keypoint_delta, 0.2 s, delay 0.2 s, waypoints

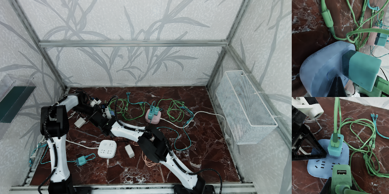R -225 824 508, -13 67 73, 96 -9 25, 26. L -283 861 555, 76 65 2, 65 -76 3, 0. Camera 902, 0 77 64, 100 0 0

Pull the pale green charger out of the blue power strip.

R538467502505525466473525470 L499522495491513491489511489
